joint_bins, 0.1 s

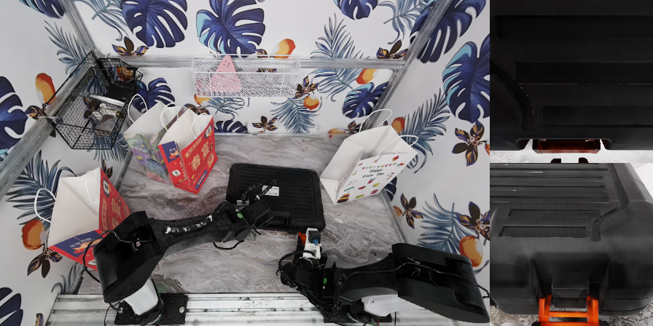R joints 73 81 9 10 66 60, 198 -181 40, 92 -9 -37, -9 -100 1, 34. L joints -58 98 61 -39 -17 -49, 230 40 59, 37 -4 -93, -10 -100 0, 13. Camera -73 44 808, 63 -2 -78, -1 -100 2

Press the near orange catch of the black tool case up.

125 121 131 109 115 128 64 124 124 125 126 123 123 33
